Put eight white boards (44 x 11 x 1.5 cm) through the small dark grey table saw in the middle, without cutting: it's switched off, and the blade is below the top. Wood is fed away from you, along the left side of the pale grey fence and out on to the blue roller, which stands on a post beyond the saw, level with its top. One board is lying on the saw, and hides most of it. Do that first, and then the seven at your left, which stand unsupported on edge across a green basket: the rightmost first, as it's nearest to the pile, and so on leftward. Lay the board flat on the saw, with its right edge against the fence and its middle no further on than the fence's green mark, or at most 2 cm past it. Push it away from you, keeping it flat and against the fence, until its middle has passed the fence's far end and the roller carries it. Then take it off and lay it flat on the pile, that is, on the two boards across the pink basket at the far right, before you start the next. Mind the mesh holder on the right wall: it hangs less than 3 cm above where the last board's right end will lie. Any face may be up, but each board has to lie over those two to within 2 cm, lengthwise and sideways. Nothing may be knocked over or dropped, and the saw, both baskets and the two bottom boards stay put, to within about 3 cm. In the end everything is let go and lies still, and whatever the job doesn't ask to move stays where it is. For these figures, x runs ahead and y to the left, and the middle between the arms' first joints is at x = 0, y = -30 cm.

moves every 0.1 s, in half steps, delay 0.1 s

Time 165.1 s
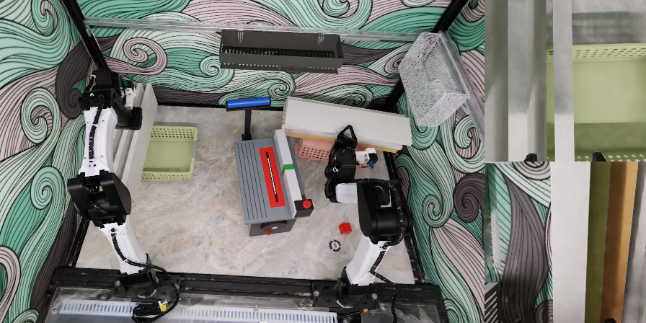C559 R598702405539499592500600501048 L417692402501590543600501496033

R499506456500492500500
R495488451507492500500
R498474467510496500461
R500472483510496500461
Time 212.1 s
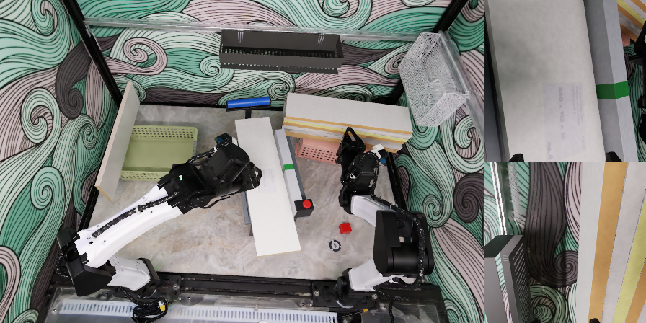C559 R592690395511500599499600500029 L513671342553569549581442495049

L471556436502538570500
L474556436506540568500
L474560433508540569500
L477562435509540567500
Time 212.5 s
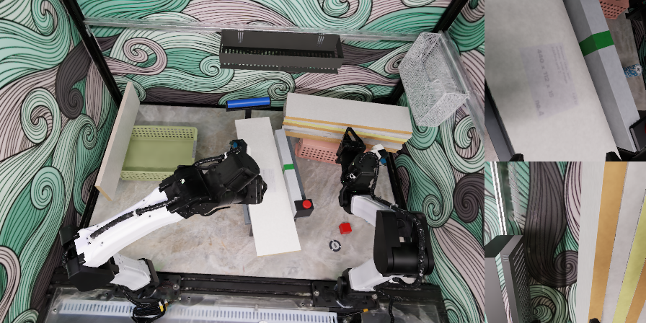C559 R592690395511500599499600500029 L515668331551575542586456473049

L479564436512538567500
L480566435514538568500
L481568436514540568500
L482568439516540567500
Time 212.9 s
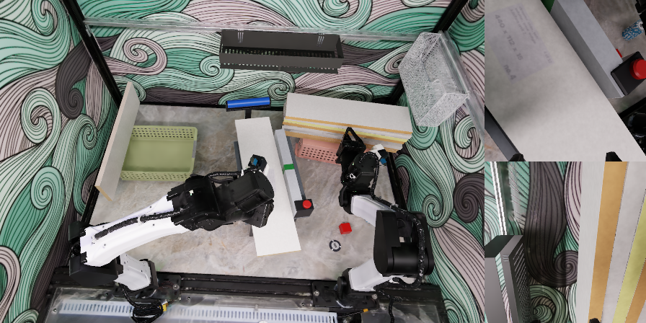C559 R592690395511500599499600500029 L519668318549579536583471452049

L482564441517538563500
L486558444520538558500
L478554468516526550500
L477552477516524547500
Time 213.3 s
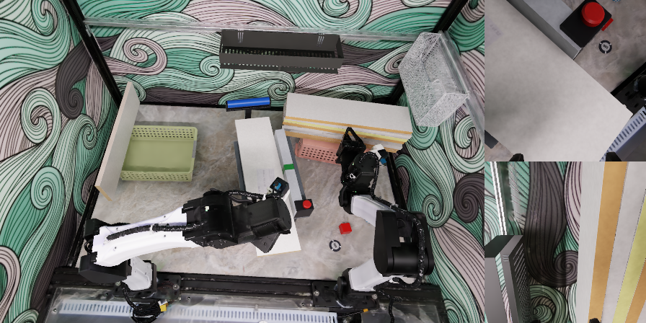C559 R592690395511500599499600500029 L524669306546583532573485433049

L477554481517522546500
L482552477518522544500
L478554482516518543500
L477554491515514542500
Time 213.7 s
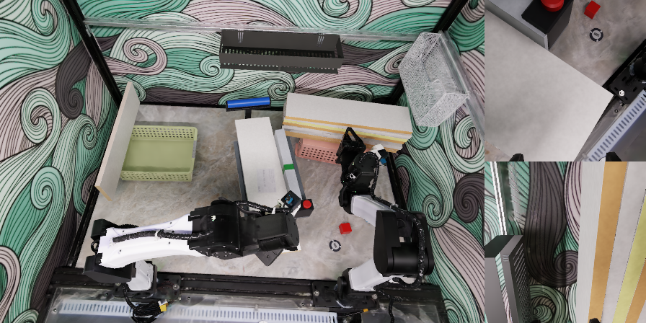C559 R592690395511500599499600500029 L526669300545584530565492424049

L475552497516512540500
L475552497514512539500
L475552497514510539500
L477552498514510539500
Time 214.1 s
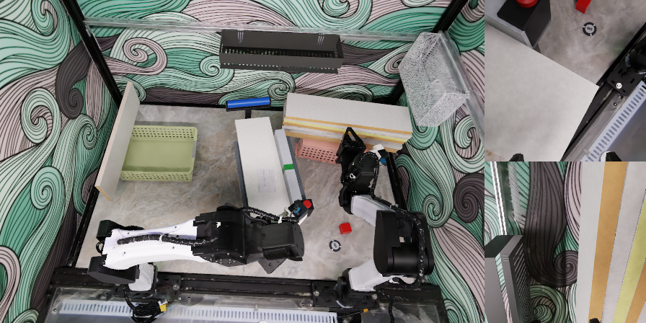C559 R592690395511500599499600500029 L527669296545585529560495420049

L477552498515510537500
L477554498515510537500
L472554505515506537500
L473552511514504536500
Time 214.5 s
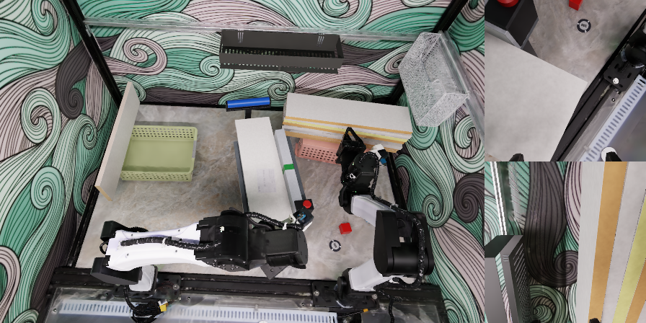C559 R592690395511500599499600500029 L528669294545585528556498417049

L470552515512502535500
L470552515512500535500
L470554515513500534500
L470552515513500534500
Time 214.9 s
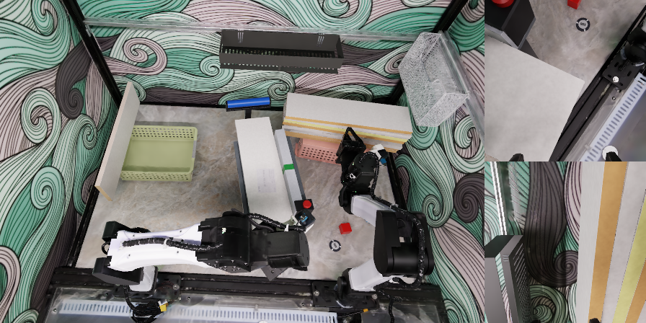C559 R592690395511500599499600500029 L528669293544585528555499416049

L471548514510500531500
L474540509507500525500
L477526506505500518500
L483512503501500508500
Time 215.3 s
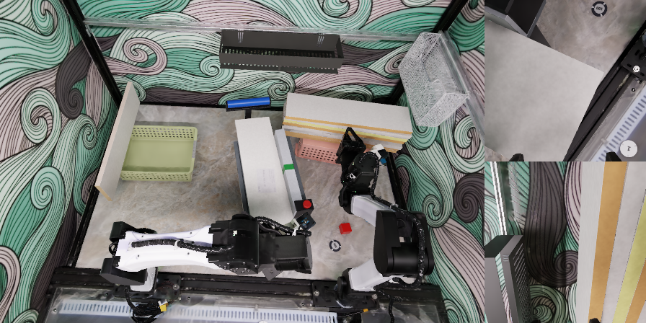C559 R592690395511500599499600500029 L526674295534588532554509417049

L493502500
hold
L501496498
L501496498
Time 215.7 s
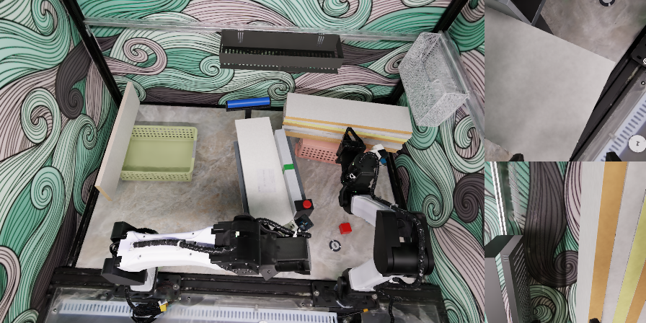C559 R592690395511500599499600500029 L525676295531589533554512417049

L501494498
L501494498
L501496498
L501494498
L501496498
L501496498
L507508497506516502500
L511522495511532505500
L511538491516544511500
L512544489518550513500
R482498497501482498522 L513542499516546511500
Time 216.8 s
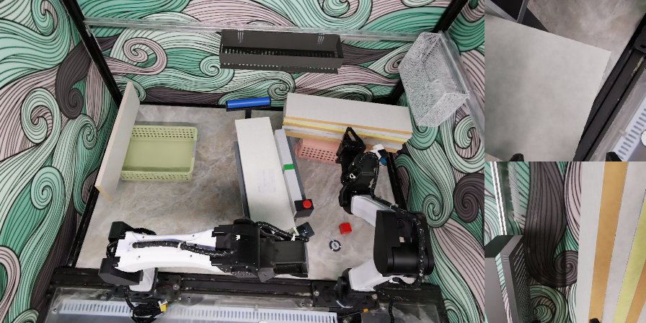C559 R592690395511500599499600500029 L524681295531589533542518411049

R466496496502466497522 L510540510516542509500
R455492491503450495512 L506524523509528504500
R449490486505442493500 L503510531504516501500
R439486482505438493500 L500502542502506501500
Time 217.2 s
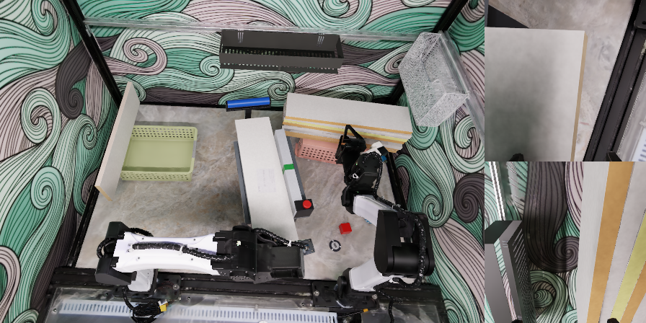C559 R590690395499500600499600500051 L524687295531589533523526406049

R430484481505434493500 L500498542
R427480483506434492500 L499494540
R427476486506436492500 L498490545500506500500
R426480490506436492500 L498488562
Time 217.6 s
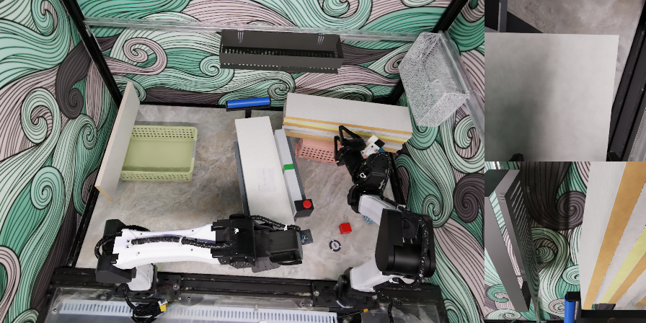C559 R582688394471498596501600503051 L524687301532590531521526406050

R425494492500438493500 L496486573
R427508496497438493500 L497486578
R426512497495438494500 L498486579505502496500
R425512499496438495500 L499486578505502496500
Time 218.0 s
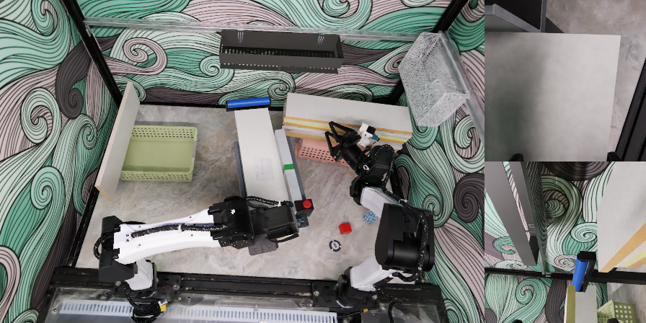C559 R573683394445495584502600508051 L522687310530590531521525405050

R424512501496440495500 L502486577505504496500
R421516501496440495500 L505486577503504495500
R416518502496438492500 L508486579505504493500
R413520503496438492500 L513488580505504493500
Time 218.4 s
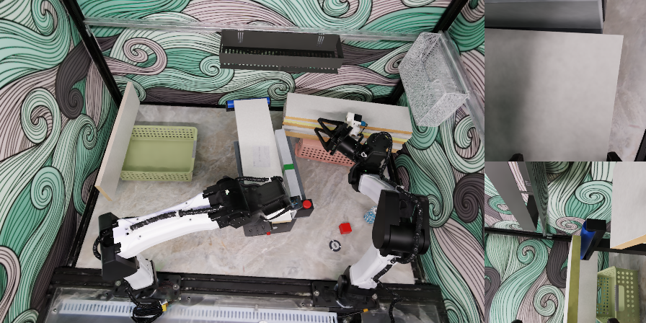C559 R563683397425495566502599510051 L519687321530590531521525405050

R416520502495440494500 L516490579505504493500
R417524500493444495509 L516490579505502493500
R418528502493446495509 L513492582506502495500
R418528499493452495505 L512492584505502496500
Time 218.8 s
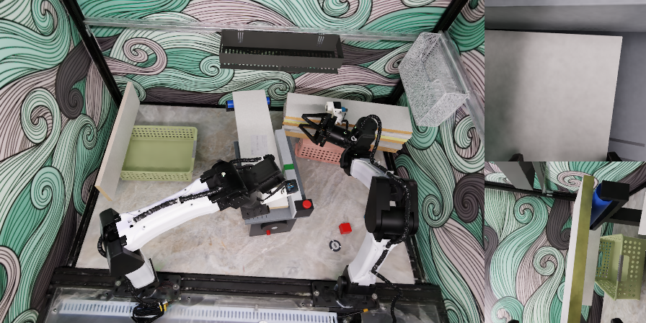C559 R550683400410497543502599513058 L518686331530590530521525405050

R418528499492458497500 L511492586505502496500
R417526496492458497500 L511494586505502496500
R418526499492456497500 L508496583
R427526503490460498500 L506496575
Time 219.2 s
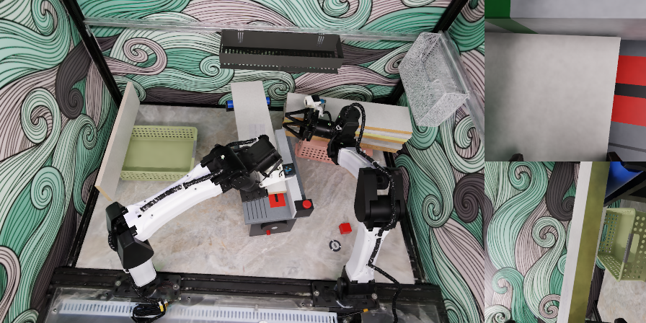C559 R537683401403498523501599515060 L518685342531590531521525406050

R434526503487466498500 L506498568504500498500
R448528501474476499488 L504494547
R457528499463486501488 L503486527501498498500
R474526499464492499493 L504472508
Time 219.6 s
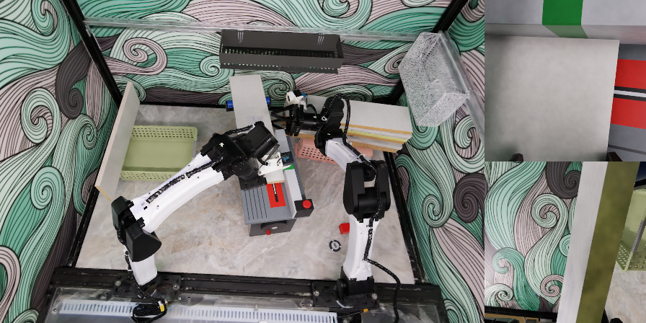C559 R526684402400498508499599513052 L517685349531590531521526406050

R486524500471494499500 L504464498
R494522501481496499500 L503468492
R496520502486496500500 L499482487
R496522502486498500500 L502492487495498504500
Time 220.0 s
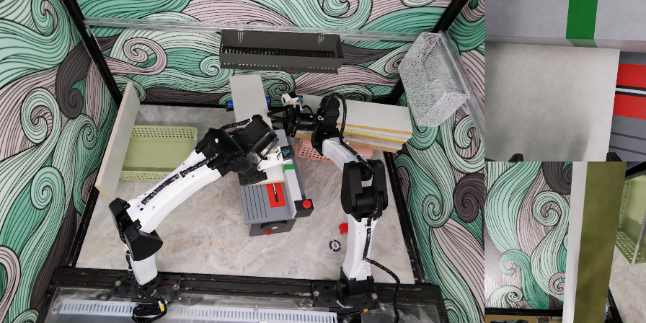C559 R524685402400498507499600505049 L517677350533588534522528407050

R496522502488498499500 L504498488495498504500
R497516500491498499500 L504498491494498501500
R498510499494498498500 L505498493
R498504499 L505496493
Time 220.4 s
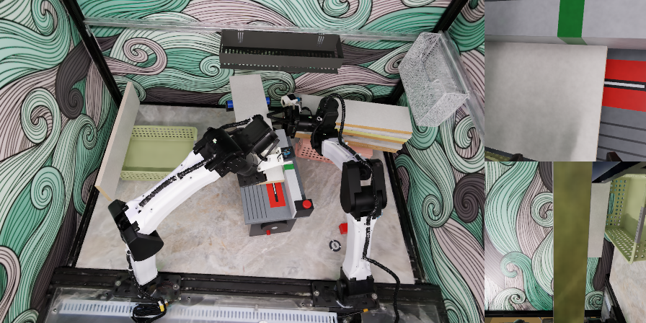C559 R524687402400499507499600500049 L516675347533588534521528406050

R500500497 L507494493
R500500497 L509498494
L508504499
L508510503496496502500
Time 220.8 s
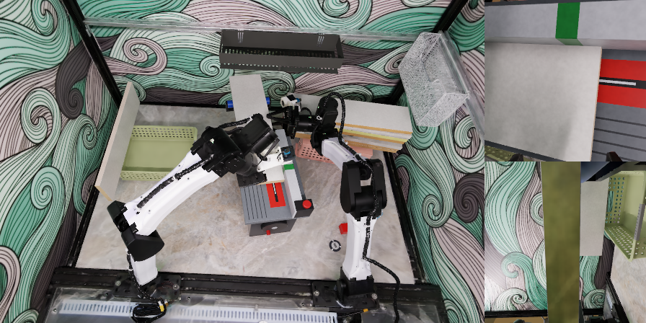C559 R524688402400500506499600498049 L516672346533588534521528406050

L508512503
L509510504
L509510504
L508508503
